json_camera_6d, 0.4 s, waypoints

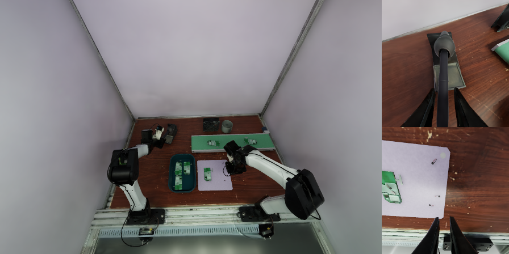R 251 271 827, 3 62 79, 99 -10 5, 16. L -208 90 1013, 34 -14 93, 91 31 -28, 32. Camera 898, -3 -64 -77
{"right": {"position": [0.251, 0.271, 0.827], "rotation": [-0.106, -0.780, 0.616, 0.994, -0.099, 0.046], "gripper": 0.016}, "left": {"position": [-0.208, 0.090, 1.013], "rotation": [0.247, -0.941, -0.230, 0.909, 0.307, -0.281], "gripper": 0.032}}

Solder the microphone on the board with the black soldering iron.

{"right": {"position": [0.268, 0.270, 0.819], "rotation": [-0.102, -0.792, 0.601, 0.995, -0.091, 0.049], "gripper": 0.017}, "left": {"position": [-0.208, 0.090, 1.013], "rotation": [0.247, -0.941, -0.230, 0.909, 0.307, -0.281], "gripper": 0.032}}
